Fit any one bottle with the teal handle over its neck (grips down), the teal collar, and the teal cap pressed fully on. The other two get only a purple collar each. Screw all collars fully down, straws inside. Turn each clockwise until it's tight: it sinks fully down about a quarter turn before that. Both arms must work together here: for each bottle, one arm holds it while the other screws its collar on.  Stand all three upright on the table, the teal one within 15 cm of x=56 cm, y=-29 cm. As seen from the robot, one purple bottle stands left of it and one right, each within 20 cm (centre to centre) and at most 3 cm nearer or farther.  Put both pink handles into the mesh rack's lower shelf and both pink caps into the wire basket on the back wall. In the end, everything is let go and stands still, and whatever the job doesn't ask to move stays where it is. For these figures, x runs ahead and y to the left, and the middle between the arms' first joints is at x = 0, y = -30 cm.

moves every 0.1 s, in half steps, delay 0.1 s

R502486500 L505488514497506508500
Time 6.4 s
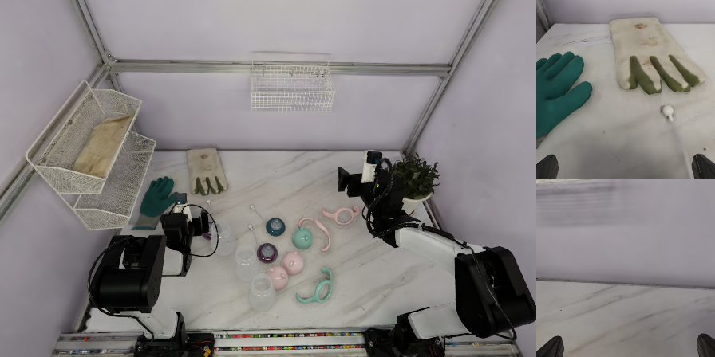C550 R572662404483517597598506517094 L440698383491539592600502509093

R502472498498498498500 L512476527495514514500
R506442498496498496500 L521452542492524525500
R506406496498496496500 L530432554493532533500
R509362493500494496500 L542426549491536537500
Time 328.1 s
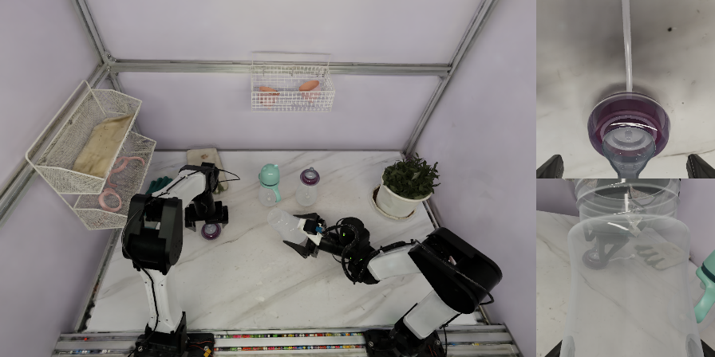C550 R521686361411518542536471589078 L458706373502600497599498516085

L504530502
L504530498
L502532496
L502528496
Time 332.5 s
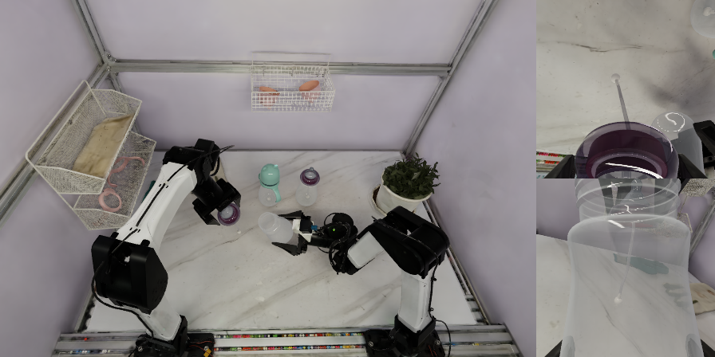C550 R510686359401501516515471594078 L478666362536593511570465562068

L544394470503472468490
L542392469503470468490
R500504500 L539394467503472468490
R500504500 L539392465503472468490
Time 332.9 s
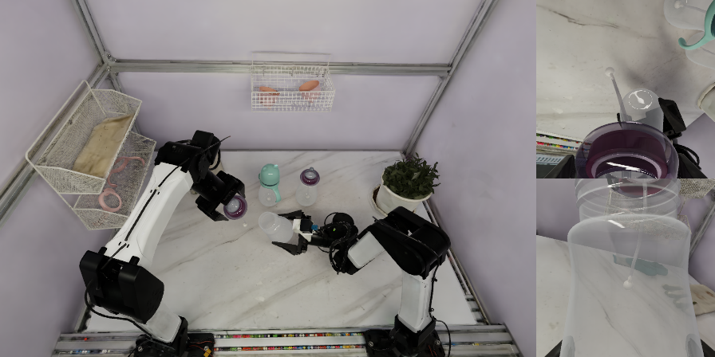C550 R510685359401501516515470594078 L484654359545588518555457571068

R500504500 L539392463503470466490
L539396463503472468490
L543400464501472468490
L544406470502474470490
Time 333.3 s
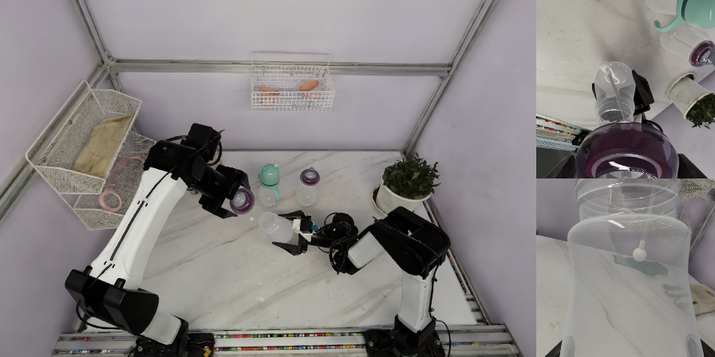C550 R510685359401501516515471594078 L489641356552582526539451578068

L540418475502476472490
L532428479502478476490
L519442486505484482490
L520446494509486483490
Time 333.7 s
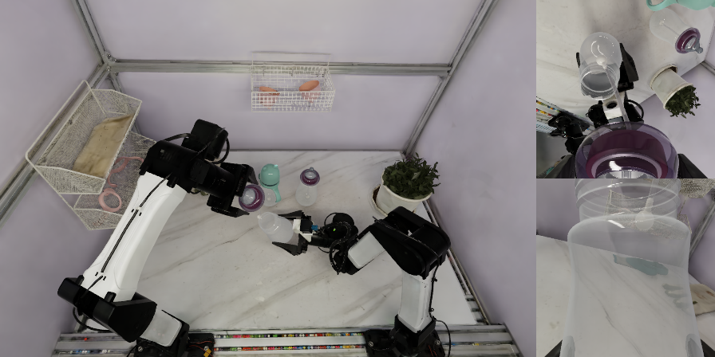C550 R510685359401501516515471594078 L495634352556578529525451583068

L520450496511488485490
L524450496513490485490
L522448498515490485490
L518446499515490485490
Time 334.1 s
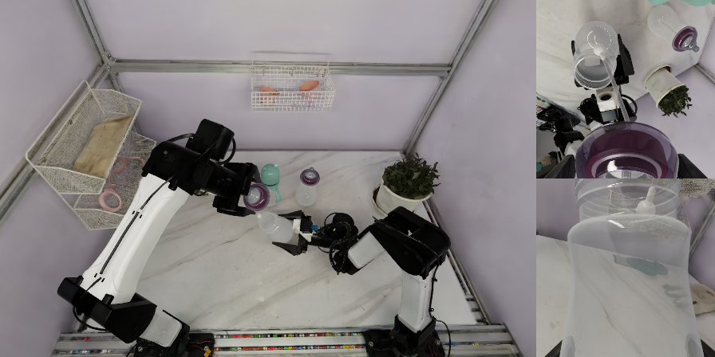C550 R510685359401501516515471594078 L498632351556577531519452586068

L518446499515490487490
L518444499515492487490
L516446499515494487490
L510454501515496487490
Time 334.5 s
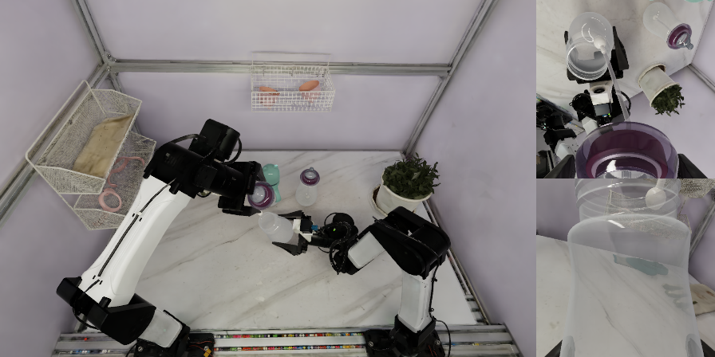C550 R510685359401501516515471594078 L500630351556575534514451586068

L506460502513498489490
L504464502513500491490
L504464500513500491490
L504464500513500491490
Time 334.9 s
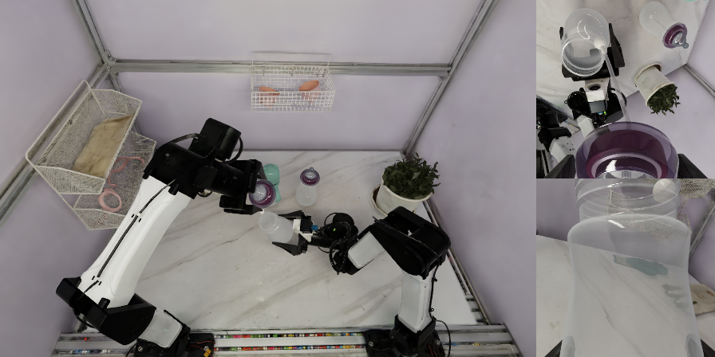C550 R510685359401501516515471594078 L501629351556575535511450586068

L504466498511502491490
L502472498509502493490
L502484498506502496490
L504496500
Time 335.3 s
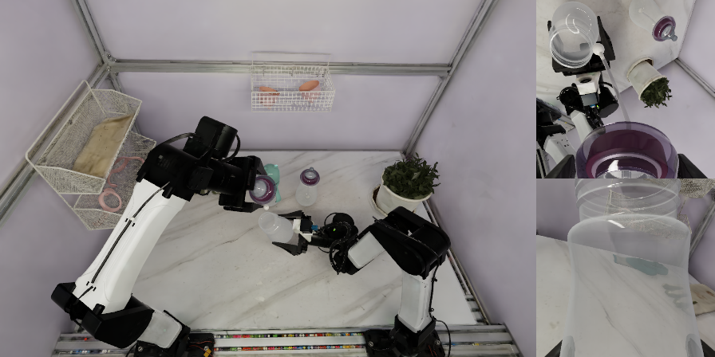C550 R510685359401501516515471594078 L501625351559571539510446583068

L504502500
L504504500
L502504498
L502504500
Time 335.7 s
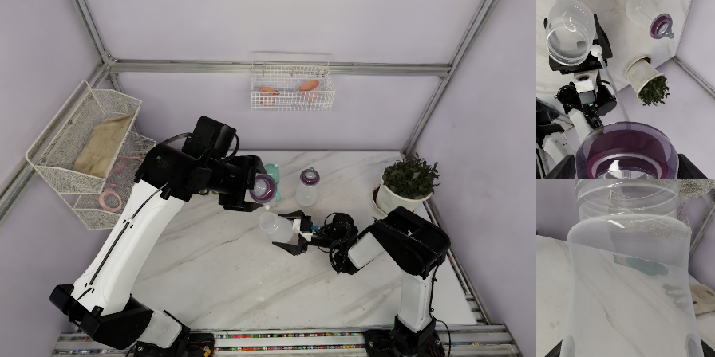C550 R510685359401501516515471594078 L501624351559570540509445583068

L502504500
L502504500
L500504500
L500504502
L500504502
L500504502
L500504500
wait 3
L503506488
L506510475
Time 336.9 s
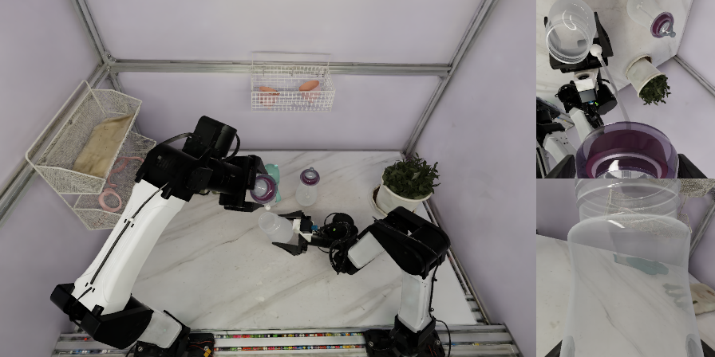C550 R510686359401501516515471594078 L501624351560570539510445583068

L505522467
L501526468
L496534480504494500490
L496540494506494498490
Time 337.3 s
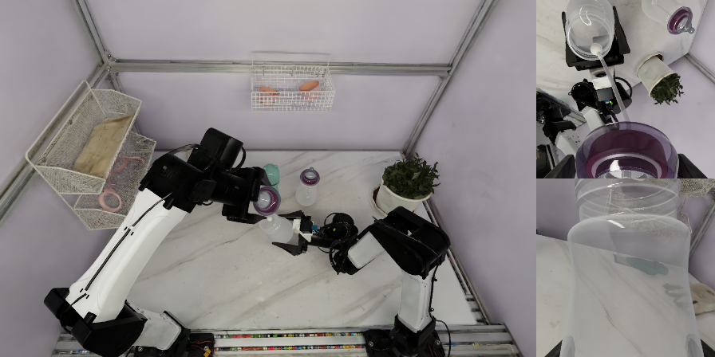C550 R510686359401501516515471594078 L503629345560572535513448584068

L497548508506492500490
L497550514504494502490
L498550524501494510490
L496554530496496520490
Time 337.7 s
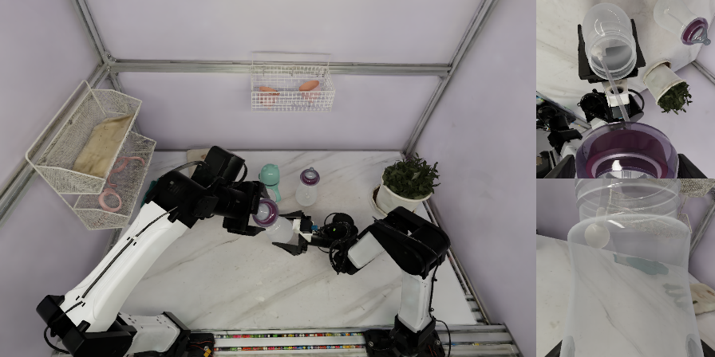C550 R510686359401501516515471594078 L503639344558574535513450585068

L495562537490496531490
L491576539485498537490
L490570531487500535490
L490558521490502529490
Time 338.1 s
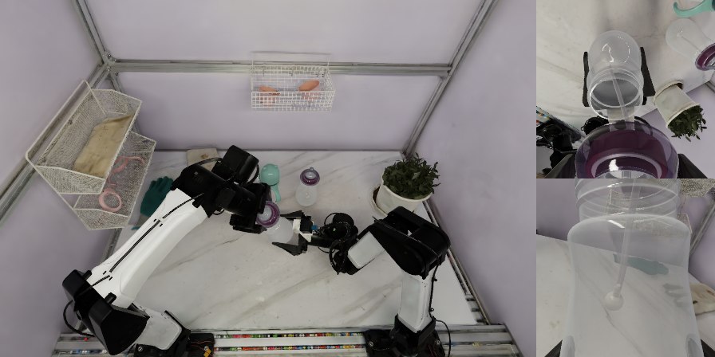C550 R510686359401501516515471594078 L504649350548583529518458589068

L489536509496502520490
L494528506501502514490
L498526506503502510490
L498526506503502508490
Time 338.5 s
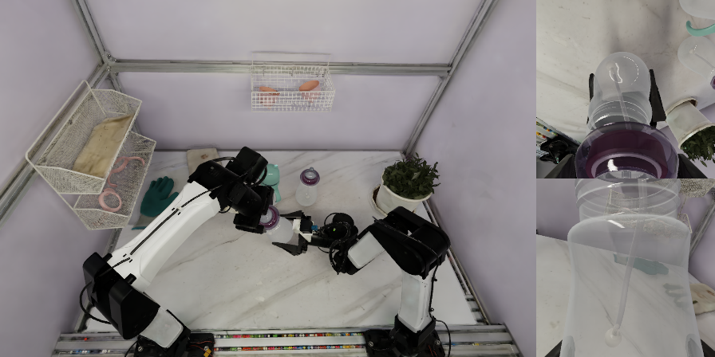C550 R510686359401501516515471594078 L504656352541587526522463590068

L498532506500500506490
L500532506500500506490
L501528508
R500492498 L501526508500500506490
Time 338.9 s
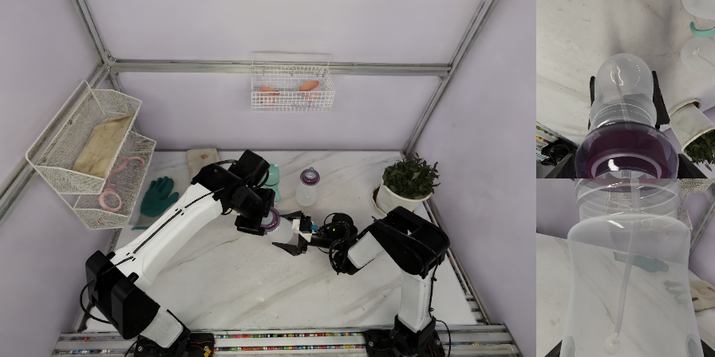C550 R511687360401502517515472595078 L505658353540588526523463590068

R500490498 L500528506498500506490
R500490498 L498528504496500506490
R498490496 L500532504497500508490
R498488496504498504490 L500532502495500508490
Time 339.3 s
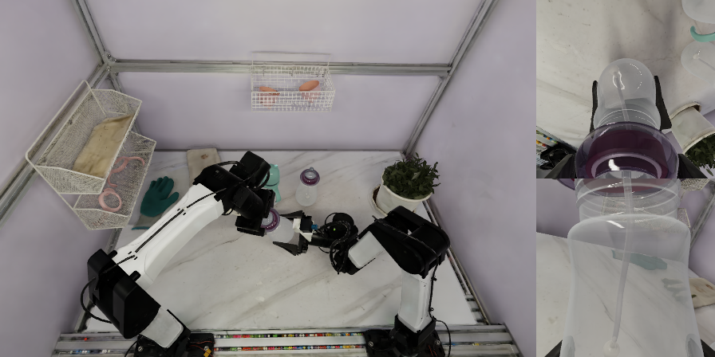C550 R511687360402503518516472595078 L505660353538588526523463590068

R498488496504498504490 L502530500494502506490
R498492496 L502526498494502504490
R496490496 L500524498
R496492496 L500522498
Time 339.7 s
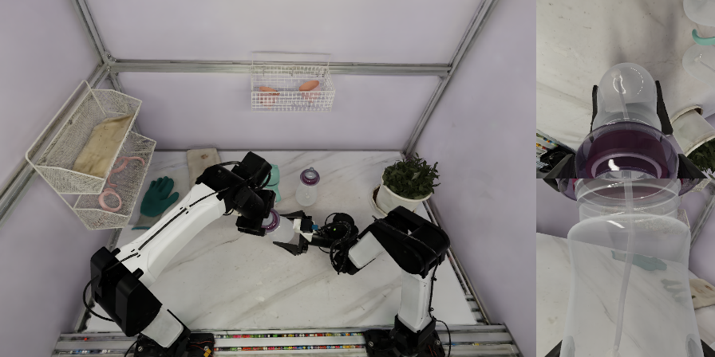C550 R511687360402502518516472595078 L505661354537589526524464590068

R496492498 L500524498496502504490
R496492498 L500524498
R496492498 L500522498
R496490498 L500522498
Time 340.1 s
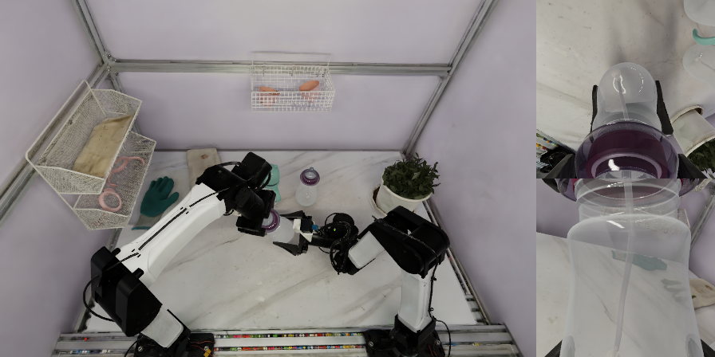C550 R511687360402502518516472595078 L505661354538589526524464590068

R498490498 L500520498
R498490498 L500520498511534513490
R498492498 L498520500524568522490
L496520500536594529490
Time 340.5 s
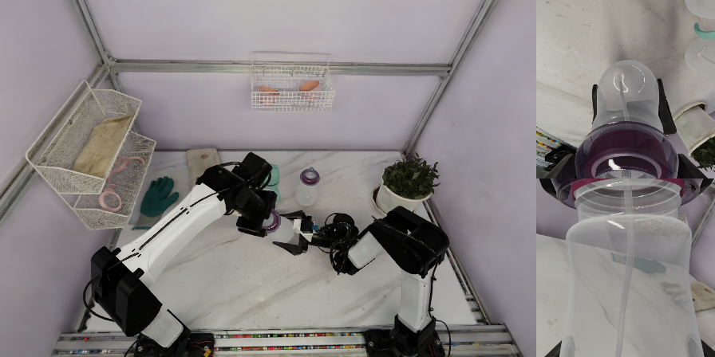C550 R511686360402501517516471594078 L506661353539589525531462587068

L496520500543608535490
L494522502547614536490
R502502504 L494520502549618536490
R502502504 L494520504549620536490
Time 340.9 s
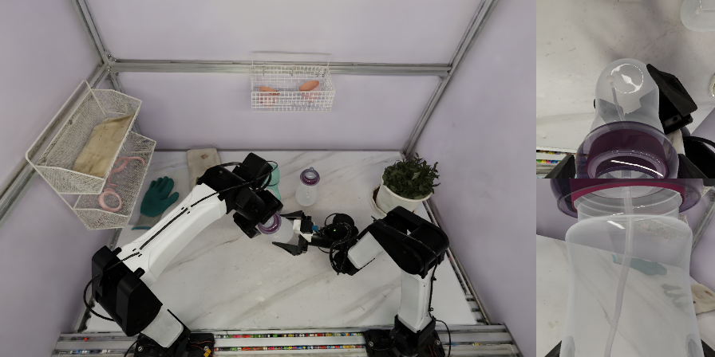C550 R511686359401500517516470594078 L506662353540589523571454553068

R502500504 L494518504551622538490
R502500504 L494518504553624538490
R502500504 L496520506553626538490
L496518504553630538490
